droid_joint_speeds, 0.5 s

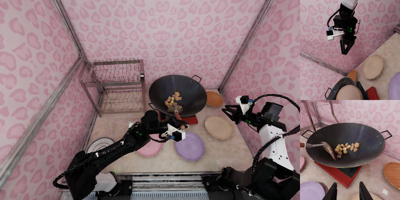R joints -37 71 61 -36 -68 -43, 319 -347 290, 75 59 -28, 62 -79 -2, 30. L joints -50 79 56 19 35 57, 208 -84 328, 10 -99 -6, -59 -1 -81, 18. Camera -96 80 871, 66 0 -75, -3 -100 -3

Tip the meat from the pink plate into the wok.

[0.00, 0.00, 0.00, 0.00, 0.00, 0.00, 0.67, 0.18, 0.27, -0.21, 0.53, 0.22, 0.15, 1.00]
